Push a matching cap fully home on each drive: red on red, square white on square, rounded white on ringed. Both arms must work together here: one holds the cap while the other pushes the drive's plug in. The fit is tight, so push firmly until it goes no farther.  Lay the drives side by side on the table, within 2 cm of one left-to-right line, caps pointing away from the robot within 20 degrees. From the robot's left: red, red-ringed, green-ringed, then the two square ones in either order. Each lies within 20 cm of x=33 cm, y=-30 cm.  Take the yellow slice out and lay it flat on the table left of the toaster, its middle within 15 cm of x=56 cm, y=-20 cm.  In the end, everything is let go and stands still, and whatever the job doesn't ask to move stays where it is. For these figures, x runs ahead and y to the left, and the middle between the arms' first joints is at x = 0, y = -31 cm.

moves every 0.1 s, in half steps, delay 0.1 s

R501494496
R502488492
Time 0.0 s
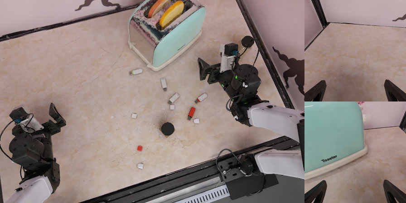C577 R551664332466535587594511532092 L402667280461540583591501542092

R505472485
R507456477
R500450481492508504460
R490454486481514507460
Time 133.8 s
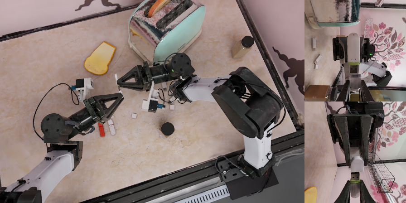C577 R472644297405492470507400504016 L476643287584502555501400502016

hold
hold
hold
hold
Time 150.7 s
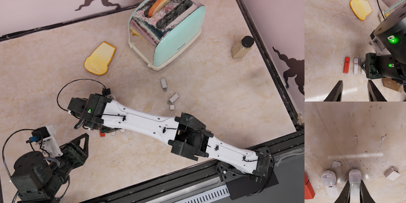C577 R469686270509600499595491531016 L445657257521568570579446529039

R500502494
R499502496
R499502496
R499502496
R499502496
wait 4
R501502498500498500520
R500502500500498500520
R500500500500500500516
R493498502
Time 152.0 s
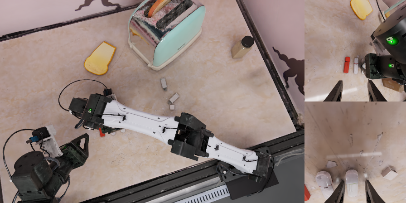C577 R471686270512599499594489531034 L445657257521568570579446529039

R491500501
R491500503
R489492503503500505500
R488484505502498507500
R484468505503500511500
R481450507503500516500
R476414509507496523500
R473378512509494532500
R487360527510472537507 L505500506497504501500
R506358540510452537507 L511500512496506505500
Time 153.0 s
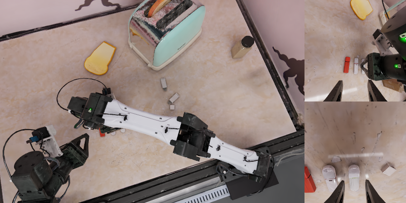C577 R469681270507600499594494533036 L445657257521569570579446530039

R536394558509424530500 L525502529493516515500
R553430573511404524500 L538496546495524522500
R565458575512388521500 L543490562497530529500
R561466574514378523500 L544490568501532532500
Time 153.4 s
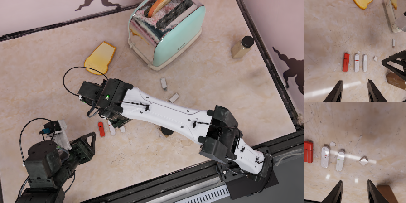C577 R479670277500600499580501561041 L450662259523576561584452527039

R558466569517374526500 L533490556502524528500
R554462567518370529500 L522490545505518523500
R556464564523370528500 L506486527508510515500
R556468564523370526500 L500482519508506509500
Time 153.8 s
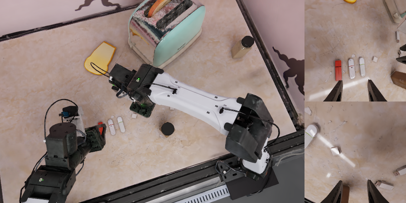C577 R495672286497600497536504593041 L456664266522580556591463517039

R559474558526370525500 L498480514506504506500
R560478557526370523500 L500480515507502504500
R560486550527374521500 L500480515505502504500
R556490547526378519500 L500482513505502504500
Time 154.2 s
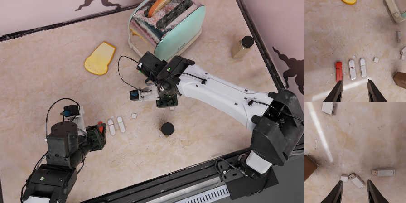C577 R510674294492600498479500598041 L456664266521580556592465516039

R540504533519398514500 L501484511
R528516524512416510500 L501494503
R508518513506444508500
R498516508503464505500 L501504498
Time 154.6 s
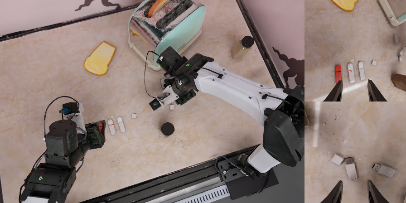C577 R520679298491600498439496579041 L456661268520579558593466514039

R492508506501480504500 L501504498
R491502503501490504500
R492494504500494506500
R492490504502496507500
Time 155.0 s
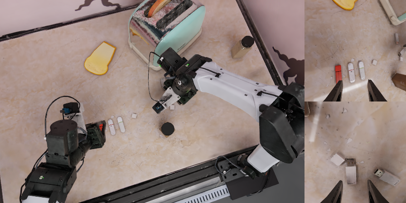C577 R520682298491600497431496572041 L456662268520579558593466514039

R493490502502496507500
R493490502501498504500
R495490503
R494488505
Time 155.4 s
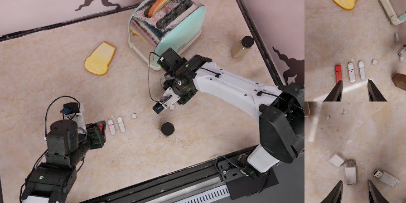C577 R520682298491600497430496572041 L456662268520579558593466514039

R494488505
R496490505
R496490505
R496490505
R497490503
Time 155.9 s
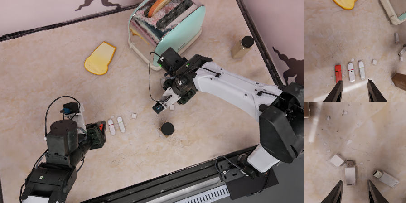C577 R520682298490599496430496571041 L456662268520579558593466514039

R497492501
R500494500
R500496500
R500496500
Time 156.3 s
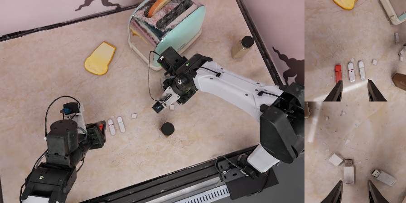C577 R519681299489599497430495571041 L456662268520579558593466514039

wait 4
R503504499
R503510497
R506514495497500497500
R506518494
R509526492494500494500
R509536490492502493500
R512542489490502491500
R512546487488500490500
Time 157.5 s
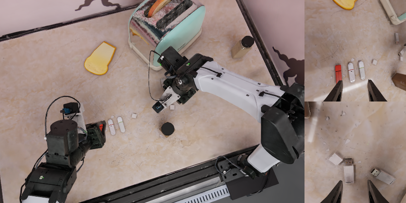C577 R519681299489599497430495571041 L456662268520579558593466514039

R512544487490500491500
R512538489492500491500
R509532490492500493500
R509532490492500493500
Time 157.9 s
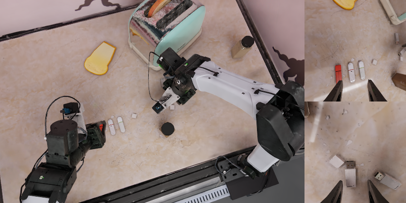C577 R520683298491599495430497571041 L456662268520579558593466514039

R509532490494502494500
R509530490494500494500
R509528492494500494500
R509526492494500494500
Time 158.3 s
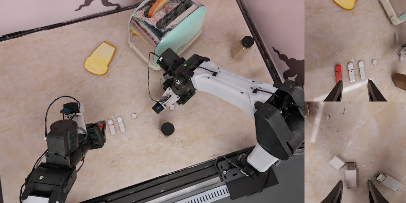C577 R520684298492600494430499572041 L456662268520579558593466514039

R506518494
R506508495
R503502497
hold
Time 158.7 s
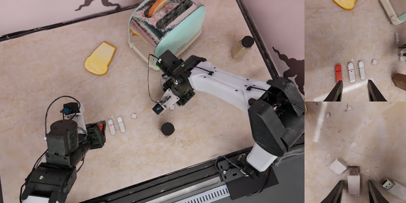C577 R521687297494599492430502572041 L456662268520579558593466514039

hold
hold
R502502501500500500465 L511502506501506504500
R502504501500500500465 L523504514500510508500
R503502497500500500482 L557512533500524519500
